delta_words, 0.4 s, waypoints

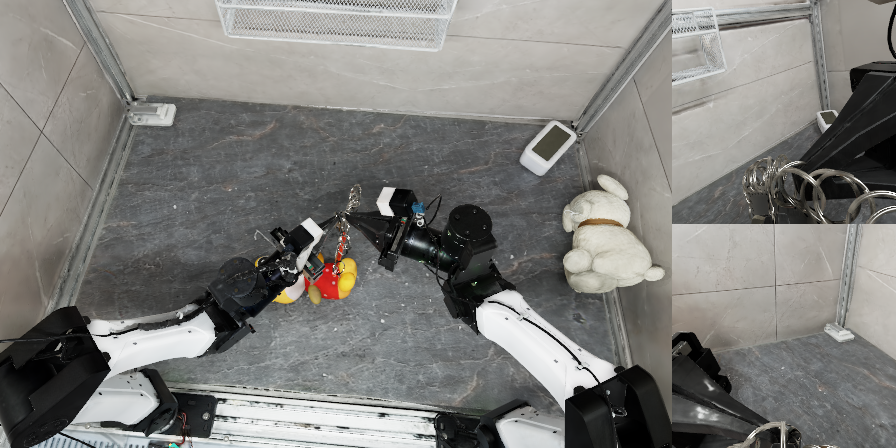R 39 653 343, -91 5 40, 40 1 92, 1. L 0 668 342, 72 -11 69, 69 21 -69, 2. Camera 924, 1 89 46, 100 -1 0

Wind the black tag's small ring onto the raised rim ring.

R right 7 down 2 away 9 tipaway 13 cw 5 tipright 8 close 1 L left 3 away 2 ccw 1 close 2
